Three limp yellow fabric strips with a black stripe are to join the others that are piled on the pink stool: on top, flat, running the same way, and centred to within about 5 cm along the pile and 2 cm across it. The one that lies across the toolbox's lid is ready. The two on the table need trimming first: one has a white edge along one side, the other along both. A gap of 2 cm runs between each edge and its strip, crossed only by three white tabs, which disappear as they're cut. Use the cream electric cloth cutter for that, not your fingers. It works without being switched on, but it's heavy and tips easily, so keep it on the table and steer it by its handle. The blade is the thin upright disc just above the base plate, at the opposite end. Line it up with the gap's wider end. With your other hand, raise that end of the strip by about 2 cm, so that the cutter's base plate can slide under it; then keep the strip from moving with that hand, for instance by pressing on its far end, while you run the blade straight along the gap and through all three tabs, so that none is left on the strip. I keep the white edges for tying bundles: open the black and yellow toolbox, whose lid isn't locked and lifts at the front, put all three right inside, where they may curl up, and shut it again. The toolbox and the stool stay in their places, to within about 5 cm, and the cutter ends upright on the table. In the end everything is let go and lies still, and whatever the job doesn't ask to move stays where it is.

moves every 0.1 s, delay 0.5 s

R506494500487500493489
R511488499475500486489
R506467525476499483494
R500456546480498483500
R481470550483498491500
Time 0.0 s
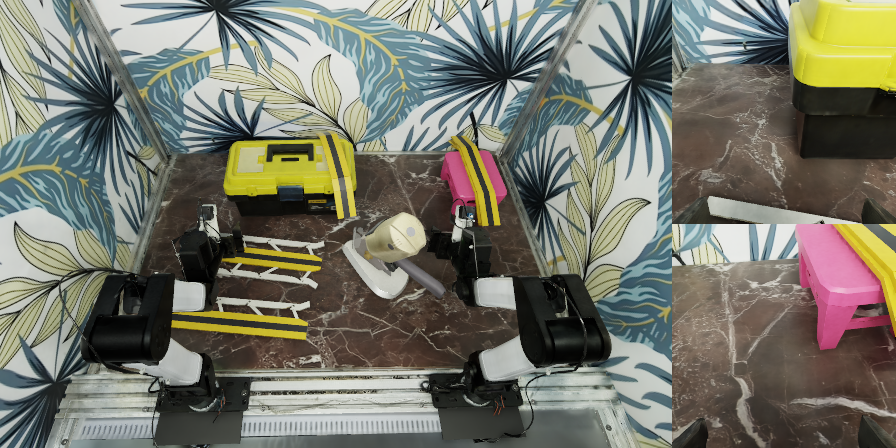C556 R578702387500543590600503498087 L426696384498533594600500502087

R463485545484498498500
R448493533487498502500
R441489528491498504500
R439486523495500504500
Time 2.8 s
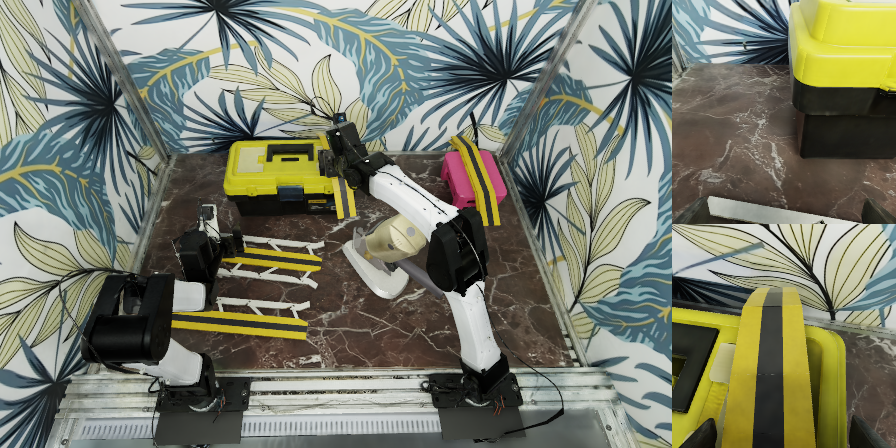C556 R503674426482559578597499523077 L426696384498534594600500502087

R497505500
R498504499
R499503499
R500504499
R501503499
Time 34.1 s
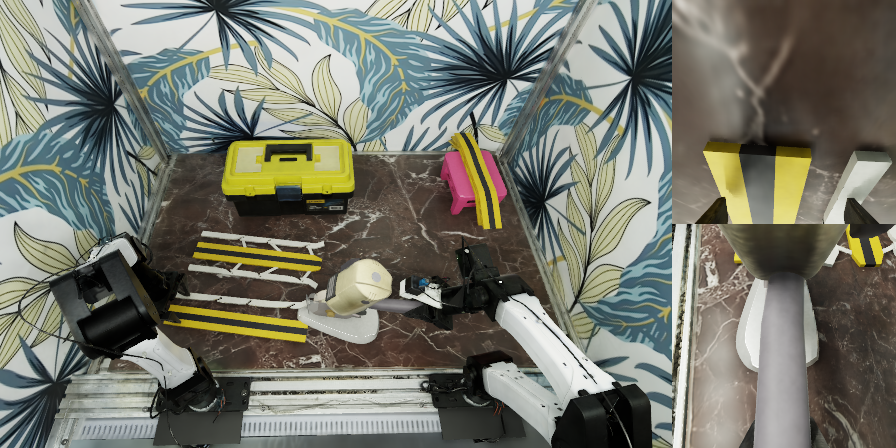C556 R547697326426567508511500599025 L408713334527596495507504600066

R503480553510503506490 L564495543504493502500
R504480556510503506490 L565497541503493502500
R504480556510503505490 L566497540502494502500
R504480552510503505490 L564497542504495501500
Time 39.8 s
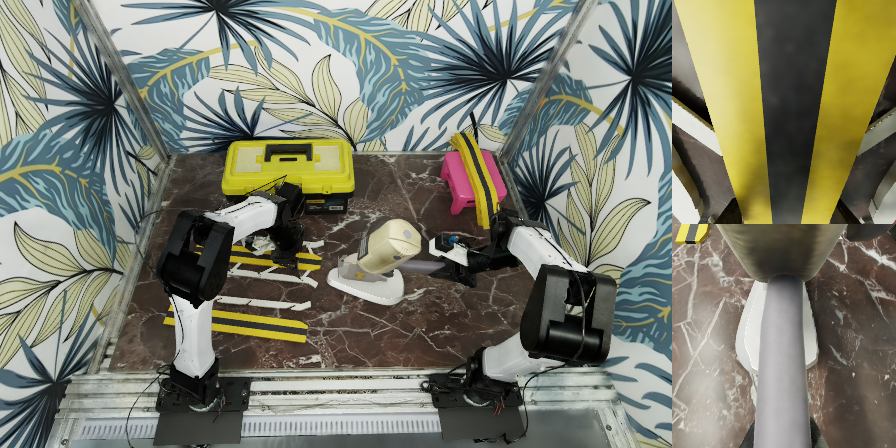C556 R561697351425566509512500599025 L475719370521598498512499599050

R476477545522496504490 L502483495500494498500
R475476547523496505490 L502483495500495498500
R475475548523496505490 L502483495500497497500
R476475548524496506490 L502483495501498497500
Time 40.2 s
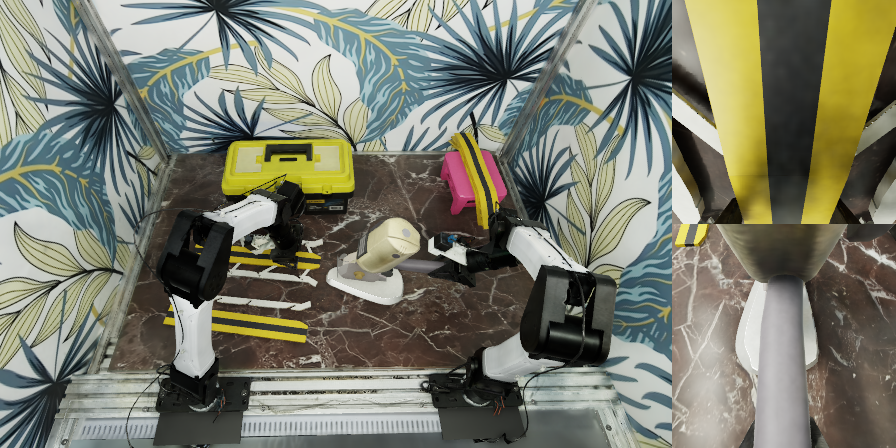C556 R560696352425566509513502599025 L475718370520598498510500599050

R477474547524496507490 L503483495501498497500
R479475541523495507490 L505483495501499496500
R480476538523494507490 L508484494500500495500
R484475536524494507490 L509491494499501495500
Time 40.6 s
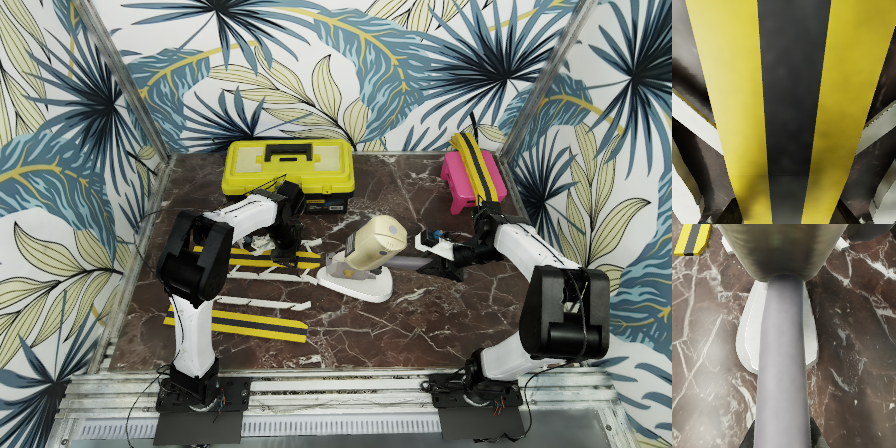C556 R552696355426567506509502600025 L474718370519598498506501600050

R488475536524495507490 L506499494499501497500
R495488522514497504490 L500502497
R500501509505498500490 L496502500
R500501510505498500490 L496500503
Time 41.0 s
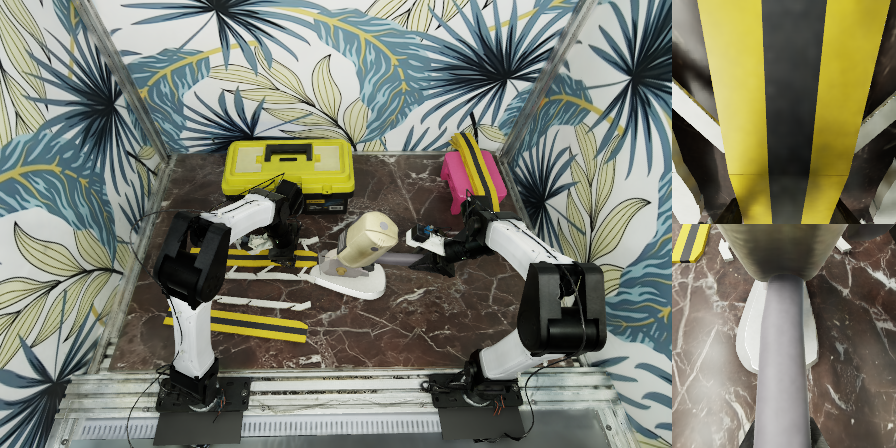C556 R548696356426567504507503600025 L473716371519598501504499600050

R500500510506498500490 L496499504
R500500510506498500490 L496499504
R500500510506498500490 L496499504
R500501510506498500490 L496499504
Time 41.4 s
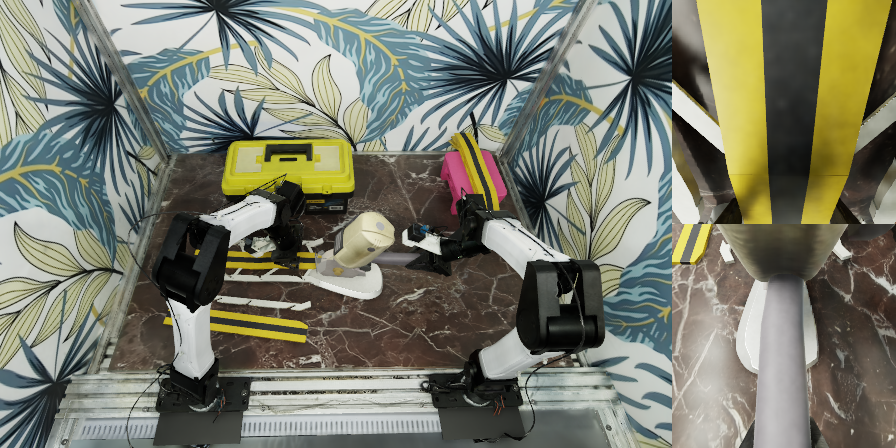C556 R547696357426567503506503600025 L476716368522598498505501600050

R500500510506498500490 L496499504
R500501509506498500490 L497499504
R500501509506499500490 L498499503
R500500509506499500490 L498499502
R500500509505500500490 L499499502
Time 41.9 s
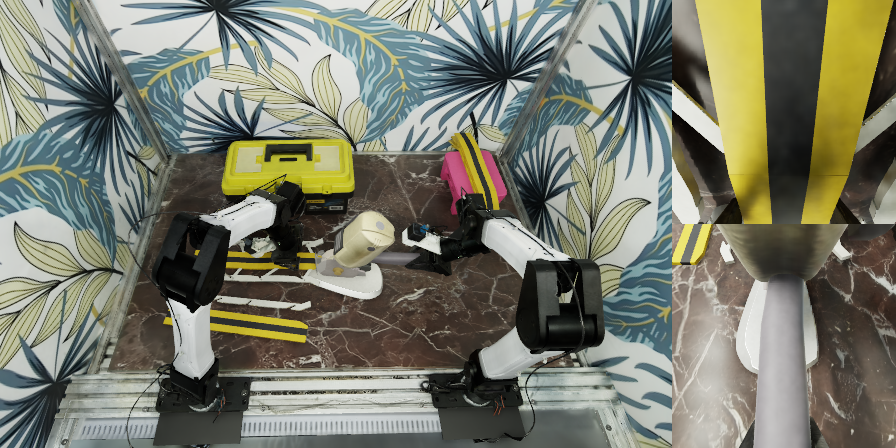C556 R547696357426567503506503600025 L476716368522598498505501600050

R500500508505500500490 L499499502
R500500508504500500490
R500500507504500500490
R500500507503501500490
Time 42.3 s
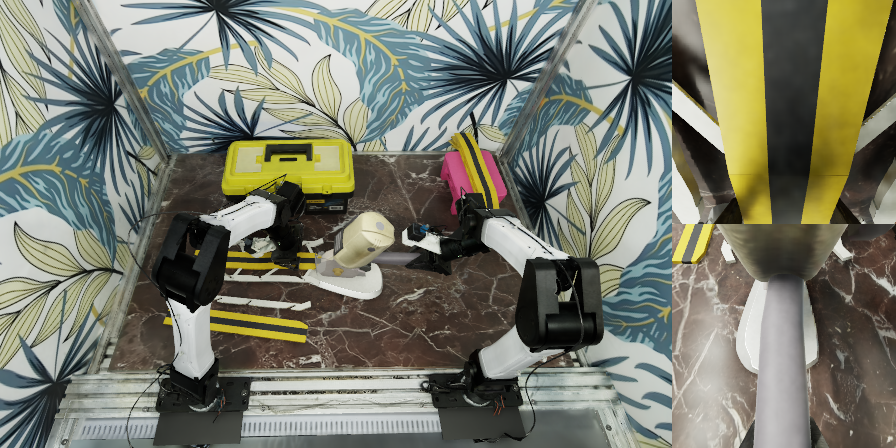C556 R547696357426567502505502600025 L476716368522598498505501600050

R500500506503501500490
R500500506
R500500506 L500500501500500500518
R501500506 L499500501500500500518
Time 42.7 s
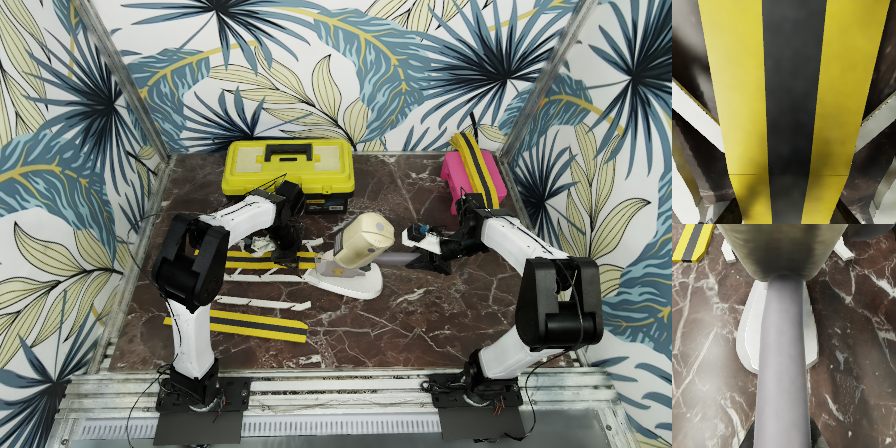C556 R547696357426567502504501600025 L476715369522598499505500600050

R501500505 L500500501500500500512
R501500504
R501500504
R501499504
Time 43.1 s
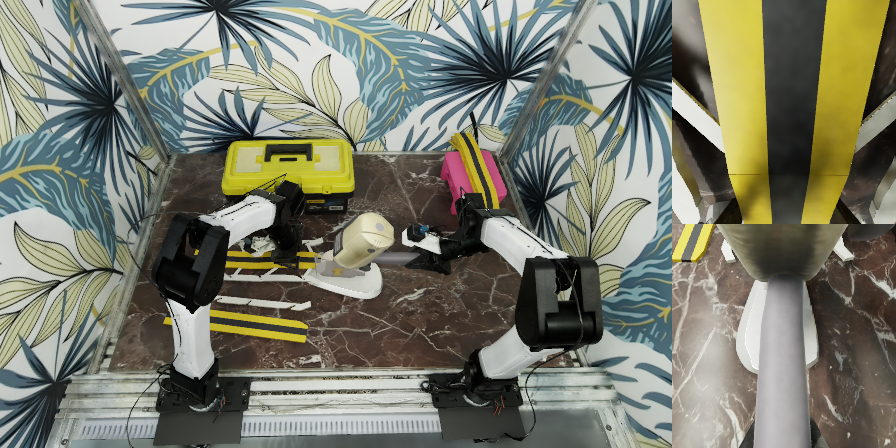C556 R547696357425567502504501600025 L476715369522598499505500600054

R502499503 L499500496498500501500
R502499503 L498501493497500501500
R502499502 L498490492497502501500
R501499502 L498478491497505501500
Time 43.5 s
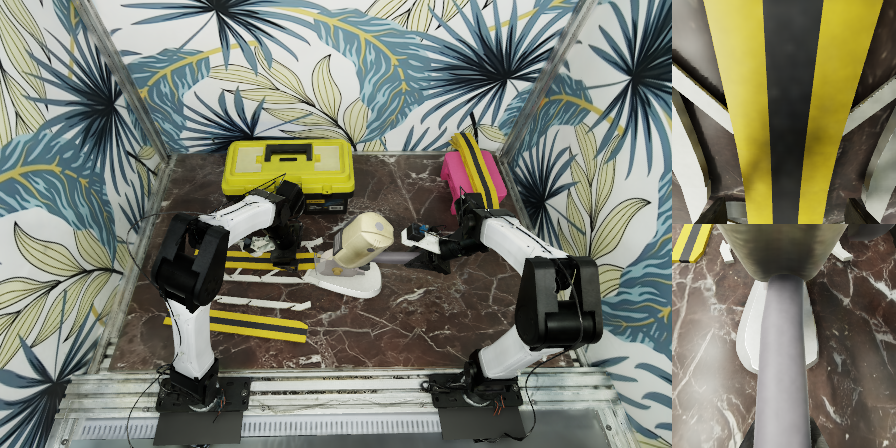C556 R546697358425566503504500600025 L475715369522598499504500600067

L479474494498506499500
R501499502 L460473497500507498500
L436484495500506499500
L424495491498506500500
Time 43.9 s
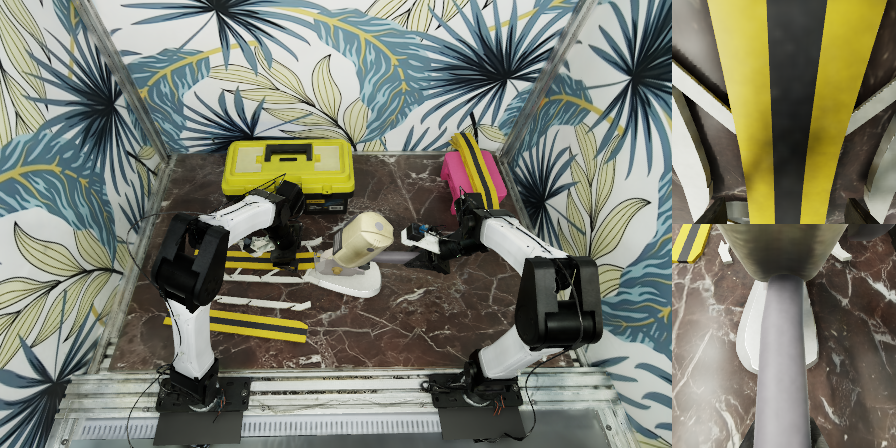C556 R546697358425566503504500600025 L475715368521598498504501600067

L421504485496506500500
L423506485495507500500
L432505486496507499500
L442503488497507499500
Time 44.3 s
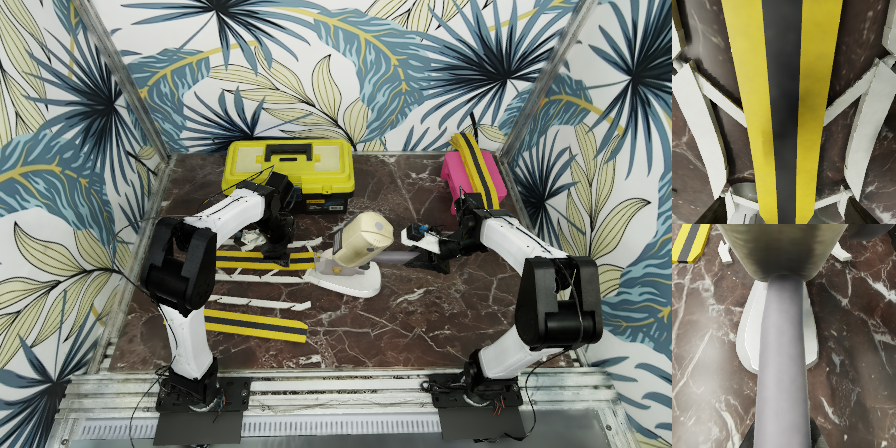C556 R546697358425566503504500600025 L464706371522598502506497600067

L449504490498507499500
L450506493499506499500
L451511499500504499500
L452517505501503500500
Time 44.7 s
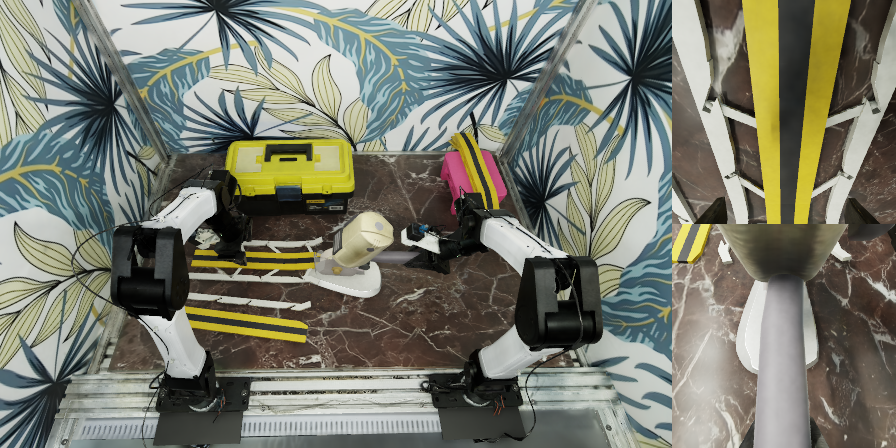C556 R546697358425566503504500600025 L437707369521598501504498600067

L470526505500502499500
L486532504499502499500
L497531501
L502530497497501498500
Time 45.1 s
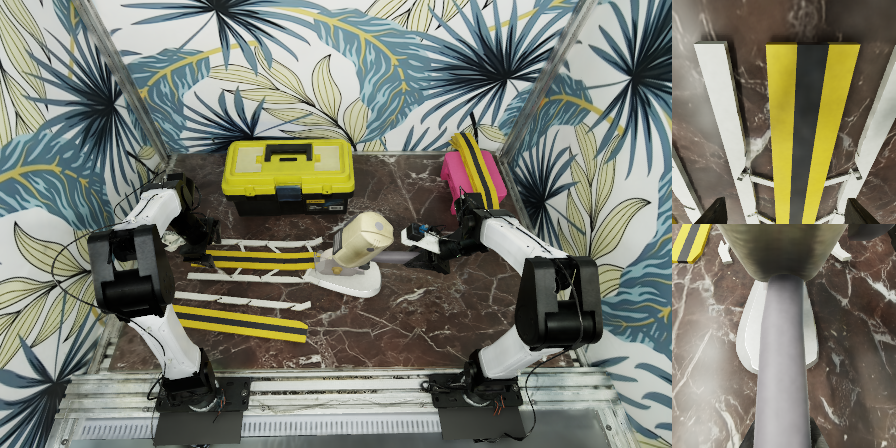C556 R546697358425566503504500600025 L418706367520598503504496600067

L501526494495501499500
L499523494495501501500
L501532484490501500500
L502544473484501500500
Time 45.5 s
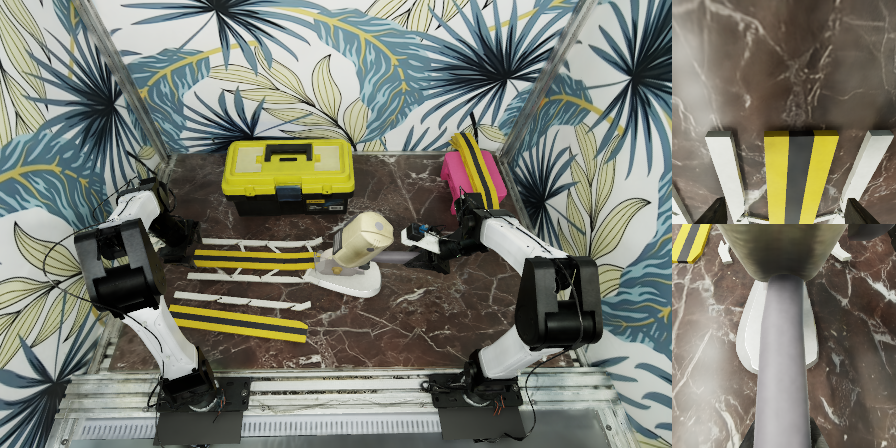C556 R546697358425566503504500600025 L409711369520598506503494600067

L504541473485501499500
L504530480489501499500
L503528481490501499500
L503528480489501499500
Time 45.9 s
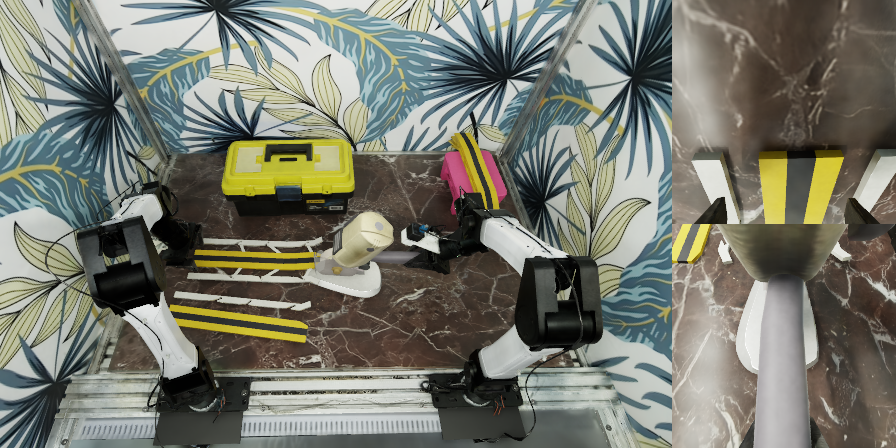C556 R546697358425566503504500600025 L409715368519598505504494600067

L503528481490501499500
L504528481490501499500
L504528481490501499500
L504528481490501499500
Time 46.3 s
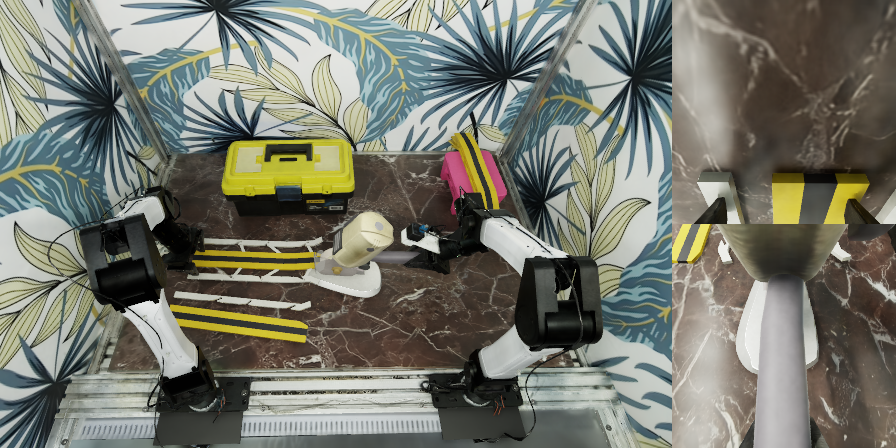C556 R546697358425566503504500600025 L409718367519598501504498600067

R491493489493500506490 L504533469484501499500
R482486477486499512490 L504538458479501500500
R474488479487499511490 L504538459479501500500
R467489481487500510490 L505538459479501500500
R460490481488499510490 L504538459479501500500
R458491480489498509490 L504538459479501500500
R460491480490498509490 L504538459479501500500
R461492480490498509490 L504538459479501500500
R459492482491498508490 L504538459479501500500
R456491484492498508490 L503538459479501500500
R454491485492497507490 L503538459479501500500
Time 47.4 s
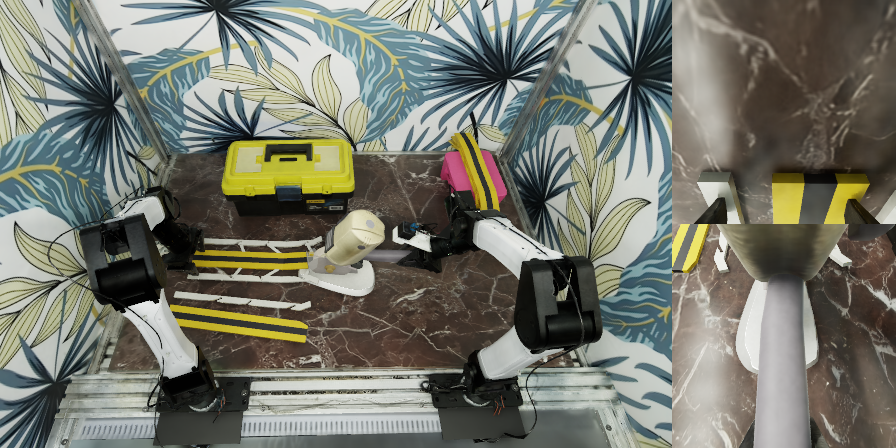C556 R539696359426567504505500600025 L409718367519598501504498600067

R453492486493497507490 L503538459479501500500
R453492488493497507490 L504538459479501500500
R452491491494497507490 L504538459479501500500
R451490493494497507490 L504538459479501500500
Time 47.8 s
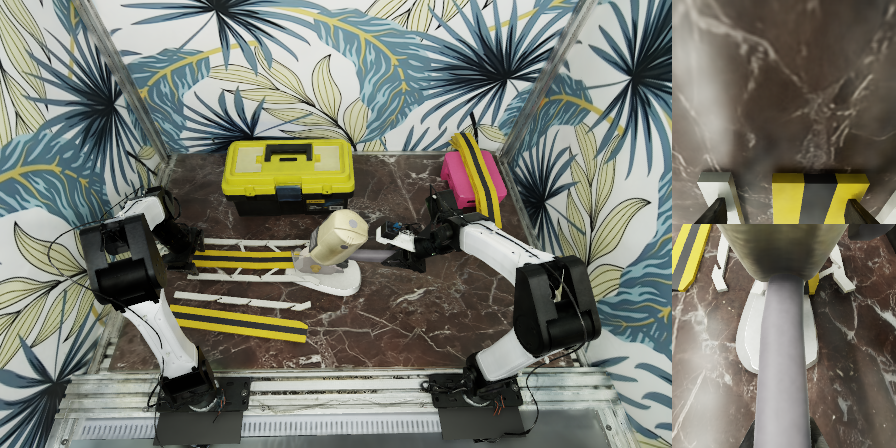C556 R530696359426567504506501600025 L409718367519598501504498600067

R450490495495496506490 L504538459479501500500
R450489495496497506490 L504538459479501500500
R450489496496497506490 L504538459479501500500
R450489496497497506490 L503538459479501500500
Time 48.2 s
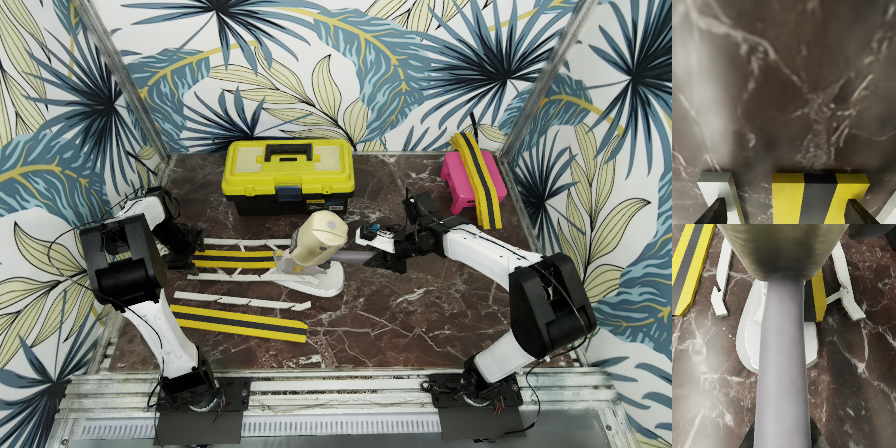C556 R518696357426567504506501600025 L409718367519598501504498600067

R450488497497497506490 L503538459479501500500
R450488496497497506490 L503538459479501500500
R450488496497497506490 L504538459479501500500
R450488495497497505490 L504538459479501500500
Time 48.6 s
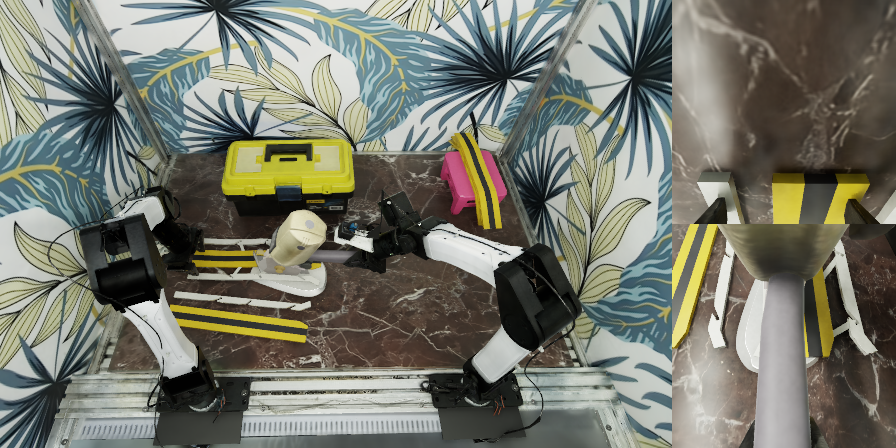C556 R508696358426567503505501600025 L409718367519598501504498600067

R450488495497497505490 L504538459479501500500
R454489493497496505490 L504538459479501500500
R458489492497496505490 L504538459479501500500
R464488490497494506490 L503538459479501500500
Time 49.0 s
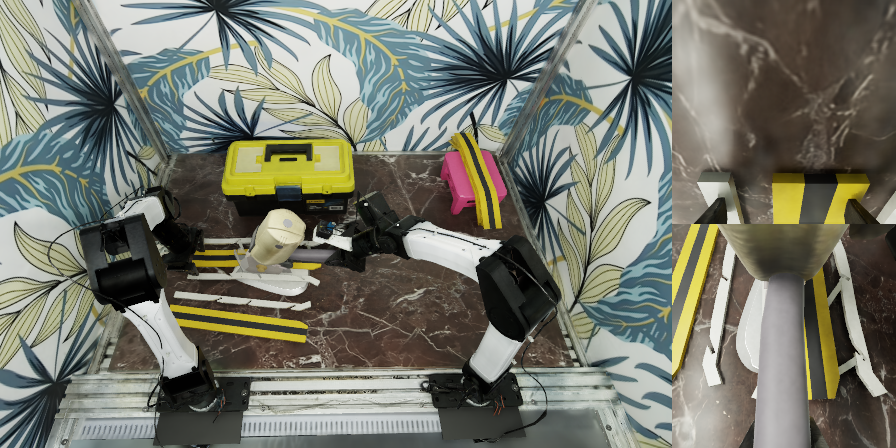C556 R496696358426568503505501600025 L409718367519598501504498600067

R468487488498493507490 L503538459479501500500
R475487487498493507490 L504538459479501500500
R478487486498493507490 L504538459479501500500
R486498493498496503490 L504538459479501500500
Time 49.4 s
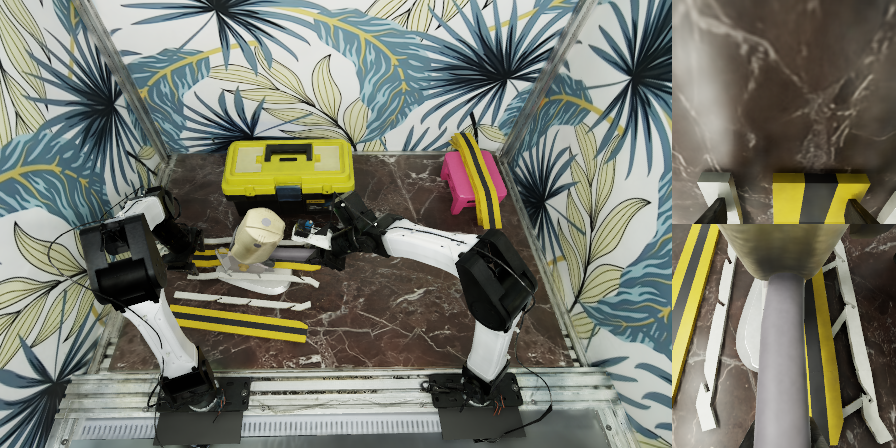C556 R485696359427568503505501600025 L409718367519598501504498600067

R493508501499500499490 L503538459479501500500
R493508500 L504538459479501500500
R493508500 L504538459479501500500
R492507500 L504538459479501500500
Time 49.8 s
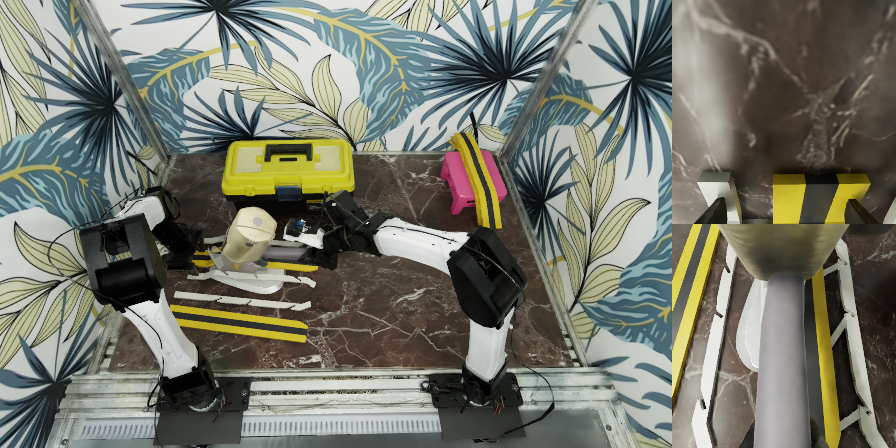C556 R481696359427568503505501600025 L409718367519598501504498600067

R492507499 L503538459479501500500
R493507500 L503538459479501500500
R493508499 L503538459479501500500
R493508500 L504538459479501500500
R493508499 L504538459479501500500
R500506493495498498490 L504538459479501500500
R508506487492496497490 L503538459479501500500
R526507483491495497490 L504538459479501500500
R543508479490494497490 L504538459479501500500
R558508475489494498490 L504538459479501500500
R568508471487496497490 L503538459479501500500
R568507471487497498490 L503538459479501500500
R565507470487497498490 L504538459479501500500
R562506468487497500490 L504538459479501500500
R560505467486497501490 L504538459479501500500
